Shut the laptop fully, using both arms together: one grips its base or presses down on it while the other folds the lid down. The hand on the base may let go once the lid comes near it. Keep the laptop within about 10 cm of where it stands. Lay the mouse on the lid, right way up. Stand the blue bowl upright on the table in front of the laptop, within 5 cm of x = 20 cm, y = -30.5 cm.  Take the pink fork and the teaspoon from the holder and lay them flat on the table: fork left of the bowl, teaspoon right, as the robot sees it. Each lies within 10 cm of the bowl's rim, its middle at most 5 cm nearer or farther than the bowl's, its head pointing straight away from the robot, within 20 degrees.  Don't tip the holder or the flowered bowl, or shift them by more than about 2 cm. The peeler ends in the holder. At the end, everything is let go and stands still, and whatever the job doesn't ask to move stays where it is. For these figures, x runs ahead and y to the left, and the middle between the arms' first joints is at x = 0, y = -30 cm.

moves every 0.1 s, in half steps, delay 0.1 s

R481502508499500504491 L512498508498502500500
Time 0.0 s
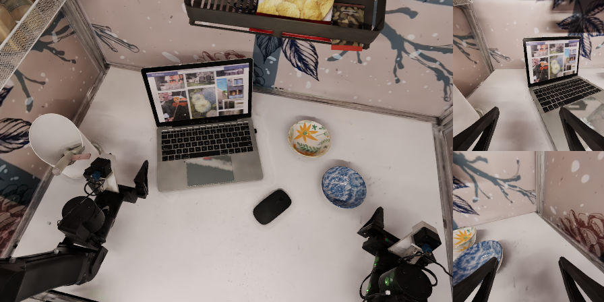C564 R600661282551520583584506447087 L438658320519515597598503480088

R462504515497500507491 L524498515
R440508524495500513475 L533492527497506503500
R431504532496502517480 L540488532497508503500
R432498534496506519490 L537488535495508503500
R433502532496508519480 L537490535491510506500
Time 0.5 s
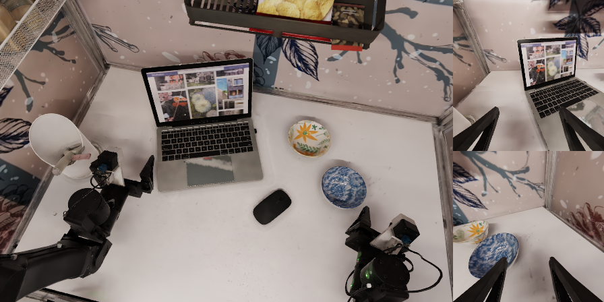C564 R588663286546526585587509451059 L443656324522515596597503477088

R434506527494510520480 L536492539487512507500
R436510525492512520490 L537490539488514509500
R436516527490512519480 L534486542486518509500
R434520525488510519480 L530484540484522510500
R434522525487510517490 L526482543482524510500
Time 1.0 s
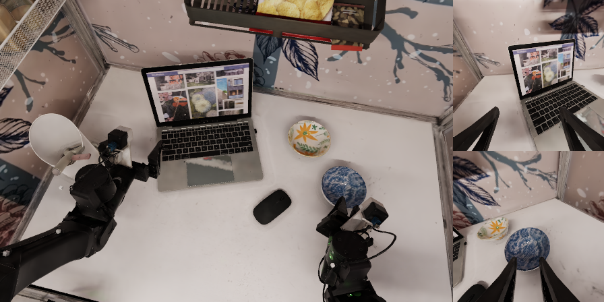C564 R572663293541534585586518451025 L449652333528520594596505471088

R432520524487510517484 L518484541480524513500
R430520526489510517485 L511490541480526513500
R432518524489510517495 L509496539478528513500
R432520524489508517496 L506504536476528512500
R432518524489508517500 L508506533476530512500
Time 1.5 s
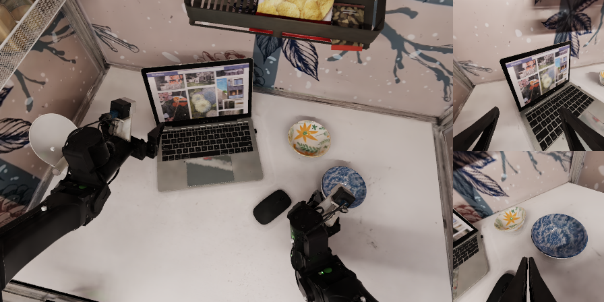C564 R555666300536543583583525451001 L450645343538528588591507459088

R430518524489508515500 L507506529478530511500
R428518525489508515500 L504510528480530511500
R428518525489508515500 L502510526480530511500
R430518524489506515500 L499510525480530511500
R430518524491506512500 L499508525480530511500
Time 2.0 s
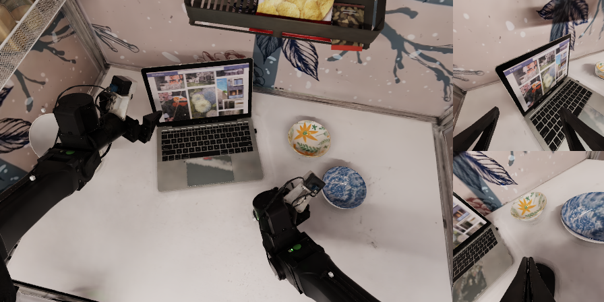C564 R538669307530551580580532449000 L449644352547540579584507446088

R425518523491506512500 L497510521482530510500
R423520524489504513500 L498514519481530508500
R421520524489504513500 L496516519479530509500
R423520524489502513500 L496514519479530509500
R425522521489502513500 L496512517479530509500
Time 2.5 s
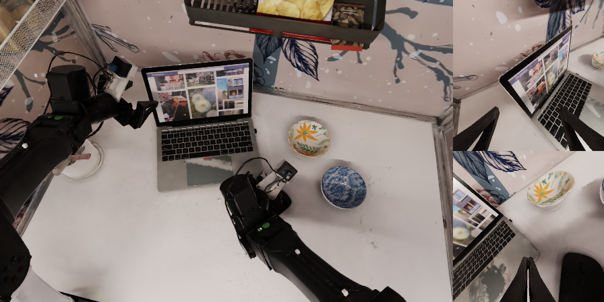C564 R522671314525557578576538448000 L446644361555550567575507434088

R430534516487502513500 L500514518479532507500
R434544515487500513500 L506520519477532507500
R456562506487500513500 L517526519477530507500
R475574499488500511500 L525532511477528505500
R491556496492502508500 L521528495480522502500
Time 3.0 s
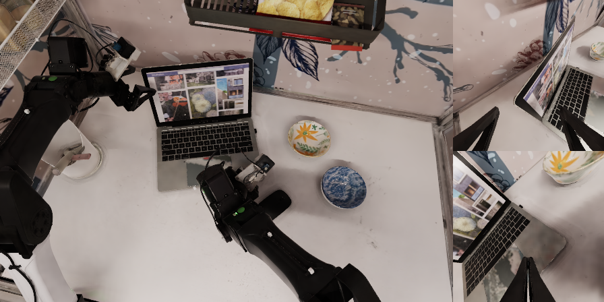C564 R509677318519563575572543446000 L446645371560558555564506423088

R493540497495502505500 L529526493482518502500
R498526498 L534524494484516502500
R502524500 L539516501488514501500
R503526497 L542520497487514499500
R505526497 L537520492489510498500
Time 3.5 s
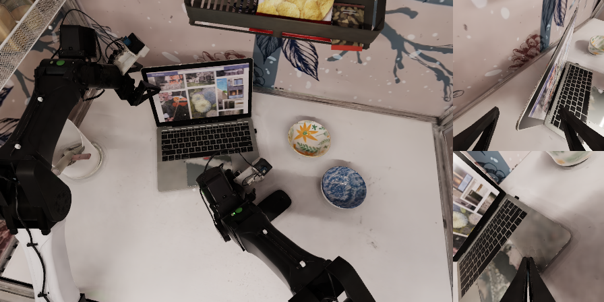C564 R508682319516565574571545445000 L449648375562563547558503419088

R505524495 L531518493491508498500
R505524495 L529514493491508498500
R507524494 L528510498493506497500
R507524494 L528512498493506497500
R507526494 L528514496493506497500
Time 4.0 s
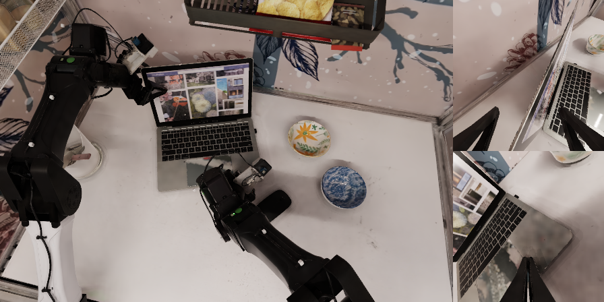C564 R508683319516565574570545445000 L453650376563564544556501417088

R505524495 L523512495494506499500
R507522494 L519510494494504499500
R507520494 L514506491493504497500
R507520494 L510506491
R507520494 L510506491
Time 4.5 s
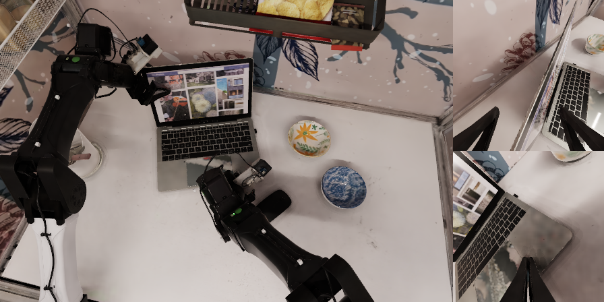C564 R508683319516565574570545445000 L455651376564564542555501416088

R505518495 L511506493
R505510497 L509506494
R505510497 L509504494
R505510497 L507500494
R503510497 L505498497
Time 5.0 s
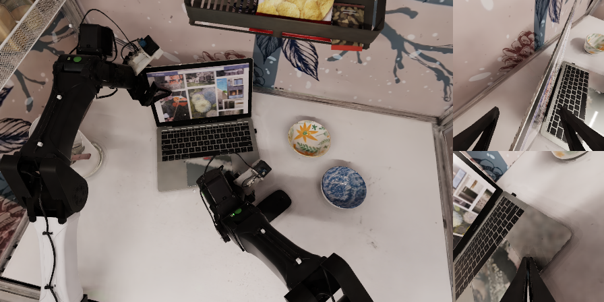C564 R508684318517565574570545445000 L455652375564565541554499416088

R503510497 L503498497
R503508497
R503508497
R501508496
R501508496
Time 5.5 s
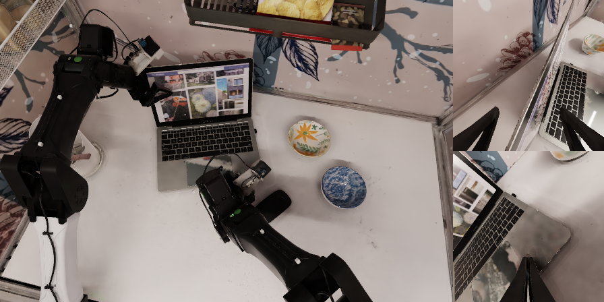C564 R508684318517565574570545445000 L456652375565565540554498416088

R501514496 L502494483500498502500
R501518496 L505488466
R501518496 L508466443503496503500
R499518496 L516446427505494505500
R499518496 L519440432507494505500
R499518496494496501500 L521440430508494506500
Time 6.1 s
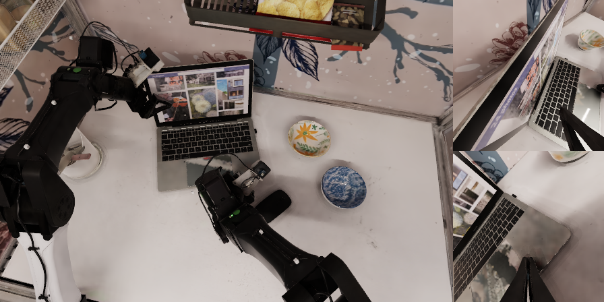C564 R508684318518564575570544445000 L456654365563568538556494417088

R499518496494496501500 L522444427508494506500
R499518496494496501500 L523444431508494506500
R499518496494496501500 L526450424507494505500
R499518496494496501500 L529458418505494503500
R499518496494498501500 L529462420504494501500
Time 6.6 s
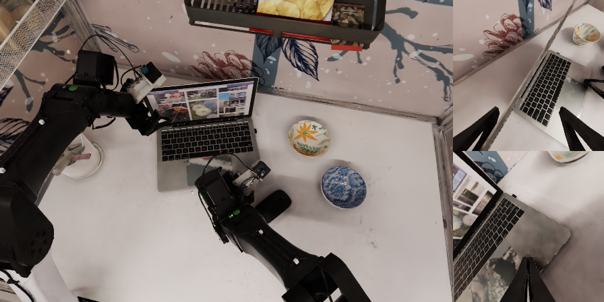C564 R508684318518564575570544445000 L457652351557572539560496420088

R499518496494498501500 L529470422504494501500
R499518496494496501500 L526480422504492501500
R499518496494496501500 L521490428502492502500
R499518496494496501500 L517500429501490504500
R499518496494496501500 L514510433501488504500
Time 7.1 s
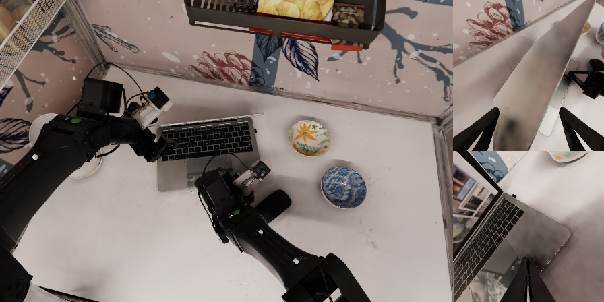C564 R508684318519564575570544445000 L462653334554574540561497421088

R499518496494496501500 L509516439499488504500
R498500480494496501500 L506528443499486506500
R498482466494496501500 L503534448499484506500
R499474459494496501500 L500534453499484506500
R500452447494498499500 L497536460497484507500
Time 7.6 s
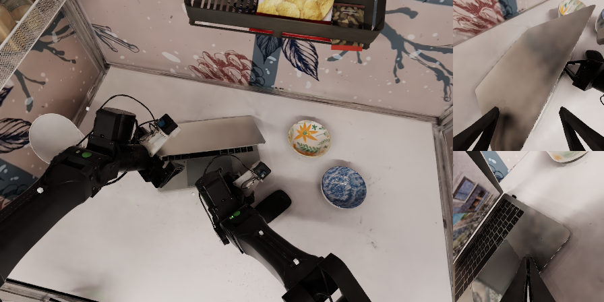C564 R508684318518563575570545445000 L465660321551577539564497423088

R496430435494496499500 L497538468499484506500
R492430448 L494524481501486506500
R491404467 L492528483501486506500
R493380485508500508500 L491528488503484505500
R492378492510502508500 L491528490503486505500
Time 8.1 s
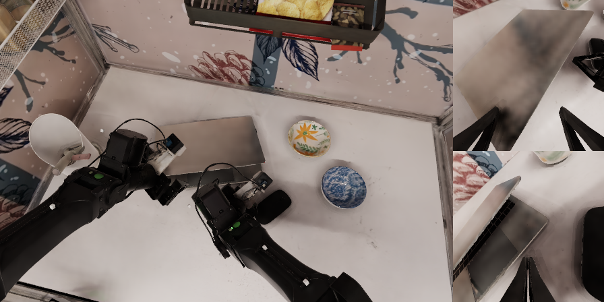C564 R509682307520569570573537442000 L467669314547579539567497426088

R487370497512500509500 L491538488501486506500
R484374502514500509500 L492540494501484506500
R488392503514500509500 L491534496501486506500
R491410504514500507500 L491538498501486506500
R491422506514500507500 L490538502501488506500
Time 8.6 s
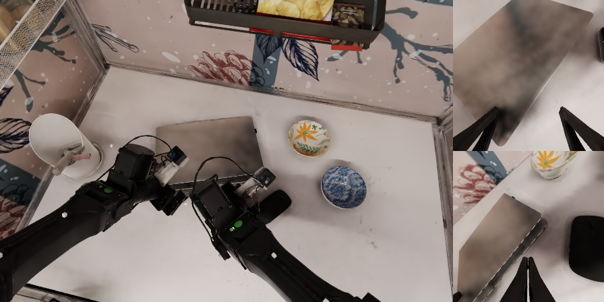C564 R509672306520570569573537442000 L467676310544581540569497428088

R489426507514500509500 L490540502501488506500
R488424509514502509500 L488532503499490506500
R486422511517500511500 L489526505501490506500
R486422511517500511500 L489522507501490506500
R490432510514500509500 L489524505501490506500
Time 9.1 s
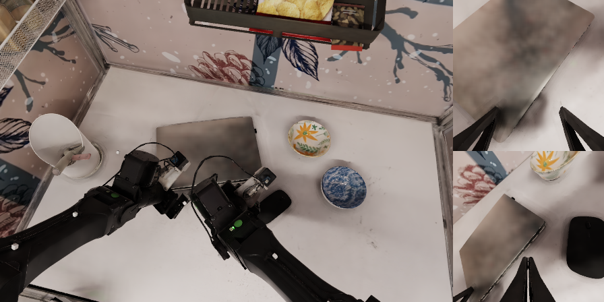C564 R509669305520570569573537442000 L467682309542581540571498429088

R494450510512502508500 L489524505501492506500
R497478505507502503500 L486526503499492506500
L485530499497492507500
R500508498 L485530495495492507500
R500508498 L482528492494492508500
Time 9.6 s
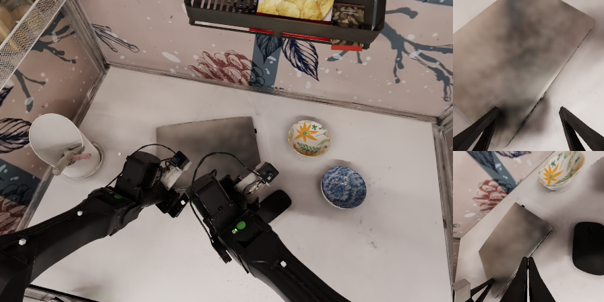C564 R507661307518565574571543444000 L468683311543579543571499430088

R502510500 L481528490494492510500
R502510500 L481528488492492510500
R502510500 L481528488492492510500
R502508500 L481528488492492508500
R502510500 L481528488492494508500
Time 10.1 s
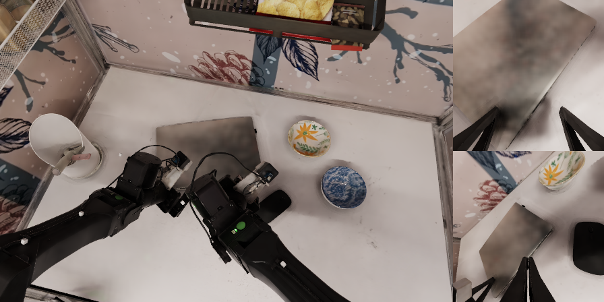C564 R507661307518565574571544444000 L469683311543579544572500430088

R502510498 L481528488492494508500
R502510498 L480528486490494509500
R502508498 L480528486490494509500
R502506500 L480528486490494509500
R500506500 L480528486490494509500
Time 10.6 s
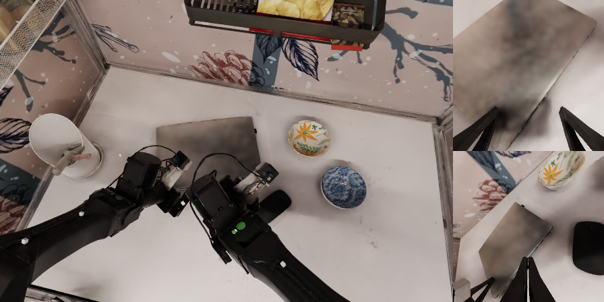C564 R507661307518565574571544444000 L469683311543579544572500430088

R500506500 L480528486490494509500
R500506500 L480528486490494509500
R500506500 L480528486490494509500
R500504500 L480528486490494509500
L480528486490494509500
L480528486490494509500
L480528486490494509500
L480528486490494509500
R508504498497500497514 L480508486492490508500
R513506495495502495510 L480488486492486508500
R526512490491506490531 L470462484493476506488
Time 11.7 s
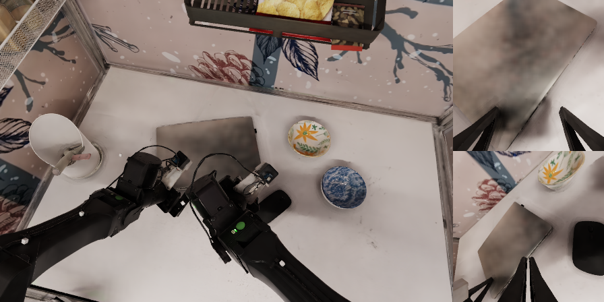C564 R508662306518566573571543444007 L469683311542579545572500431088

R536518486488510484522 L460432486497468505488
R536516488488510484512 L462426496503470503494
R538514487488510484525 L452418505510466500476
R541506489490510484525 L442420507512460499476
R538498494493510485512 L440426507512462499487
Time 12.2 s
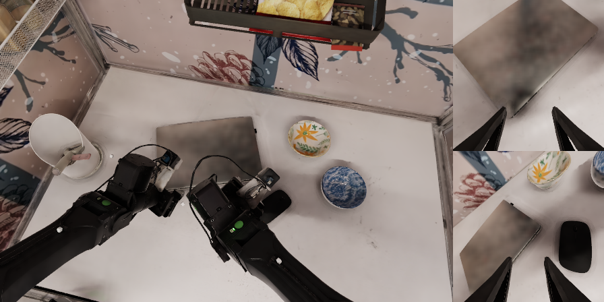C564 R512666303526569568572533439051 L463675307535581547581499441060

R543502492490512484522 L433426505514456499487
R549508489489514480522 L423430503513452501487
R545504490490514484512 L433440503511458502493
R558510485487516478500 L427438502513454501500
R567514481486518474500 L422432501513450501500
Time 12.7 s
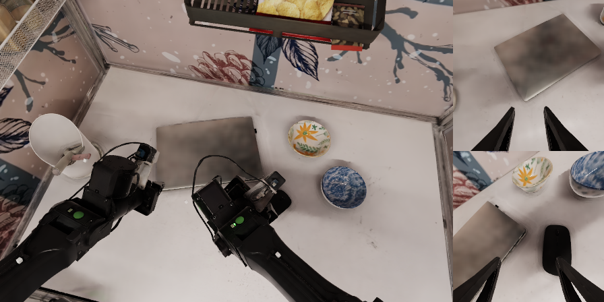C564 R519670300537571560571520433079 L454664306524578558592501460041

R558508485489514480500 L435440504513458501500
R556518483489514480500 L431428505516454498500
R552524484489512480500 L432424507518452498500
R544526484490510482500 L438428508518456498500
R538538485490510484500 L455438510516468500500
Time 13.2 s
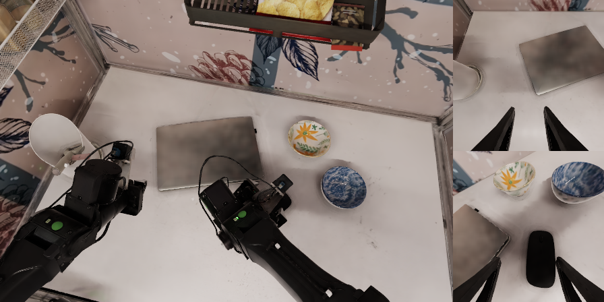C564 R527674298549570553567509427079 L444657305510576564598502482041

R528538488493508487500 L470456511513480501500
R524538490493506489500 L478464511511486502500
R521526493496506491500 L482464512511488502500
R516518496499504494500 L483462514513490501500
R512514499499504494500 L485462516512490499500
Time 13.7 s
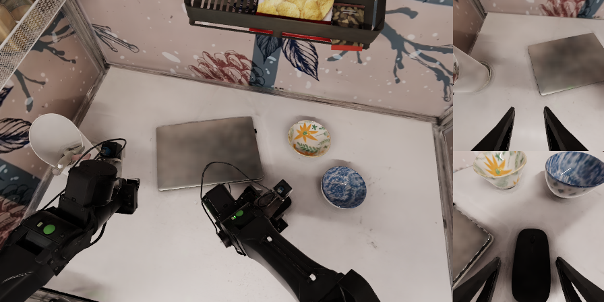C564 R530682297554569548566501425079 L441655304505576565599502489041

R512516499499504494500 L487468513512492499500
R512518499499504494500 L492478508508494500500
R512516499499504496500 L495486503
R511512502501504496500 L498494502
R512512499501504496500
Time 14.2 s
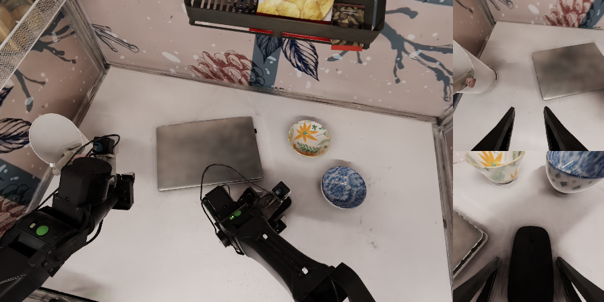C564 R530686297555569547565500424079 L440650306502572569600503494041

R512510499499504494500
R512504497
R512500499
R510498498
R510498498
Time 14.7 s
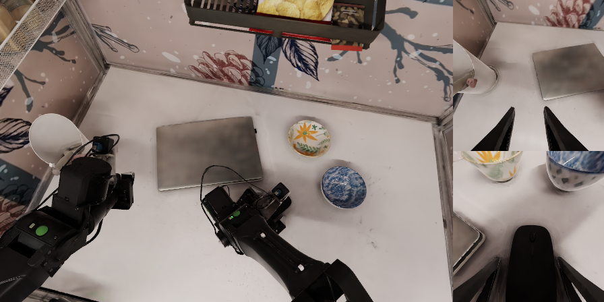C564 R530687297556568547564500424079 L439650306502572569600503494041

R510498498
R510498498
R508498500
R506498501
hold
hold
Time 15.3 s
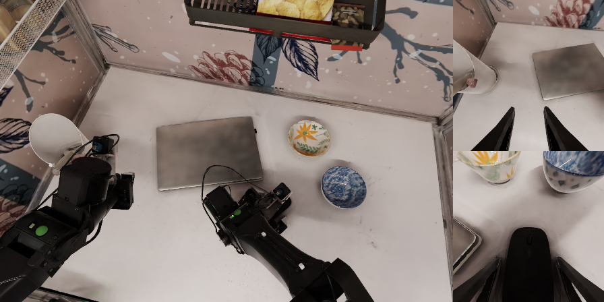C564 R532687296558568546563498423079 L439650306502572569600503494041

hold
hold
R498500500500498502464
R498500500500498502464
R498500500500500502482
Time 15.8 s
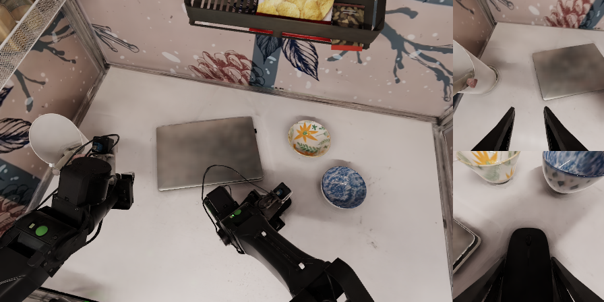C564 R532687296558568546563498423059 L439650306502572569600503494041

R498500500500500502488
R498500500500500502488
R498500500500500502488
R495484503
R489466507
R483434514
R476404520
R482420512
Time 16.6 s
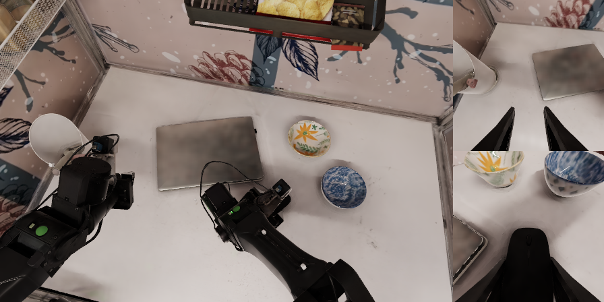C564 R530683298558568546563498423057 L440650306502572569600503494041

R494448499
R505476487
R504480489
R501480494
R499480496
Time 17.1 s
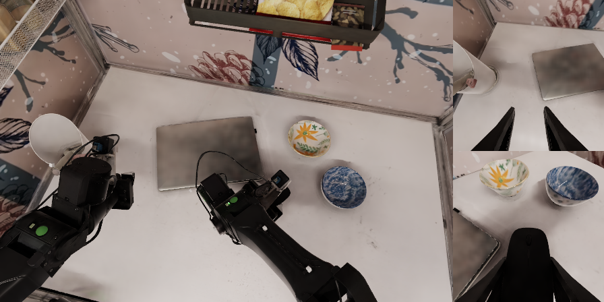C564 R529677300558568545563497423057 L440650306502572569600503494041

R497480497
R496482499
R496486499
R496494501
R496500501
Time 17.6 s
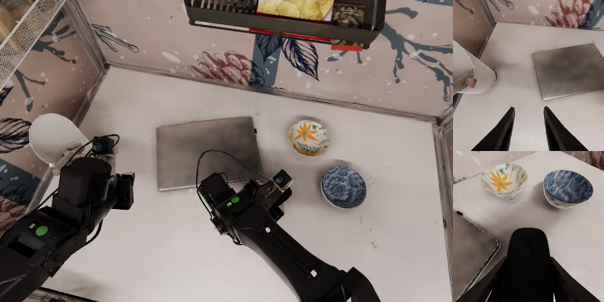C564 R530675299558568545563498422057 L440650306502572569600503494041

R496502501
R496502501
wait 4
R485502514500492500490
R469502527502484500490
R449502546502472500490
R433506558500464498490
R435512558497464497490
R432522561495462495490
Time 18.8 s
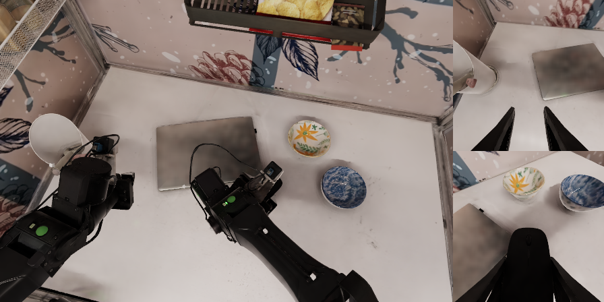C564 R522672305551568554571502430057 L440650306502572569600503494041

R430526561495460495490
R434526560495462495490
R428524563497460497490
R425522566497458497490
R424522564497460497490
